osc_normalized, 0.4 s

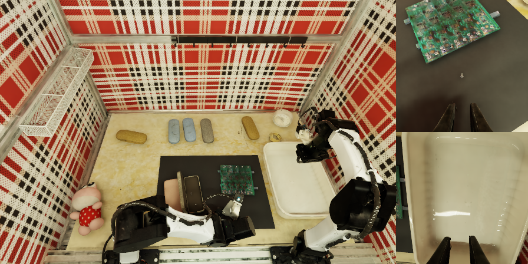R 314 -361 174, 16 2 -99, 9 -100 0, 20. L 151 -66 48, 63 -31 -72, -50 -86 -7, 19. Camera -128 80 895, 64 -3 -77, -2 -100 1

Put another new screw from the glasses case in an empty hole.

[0.000, 0.000, 0.000, 0.000, 0.000, 0.000, 0.57, 0.033, -0.016, -0.079, -0.094, -0.143, 0.018, 0.57]
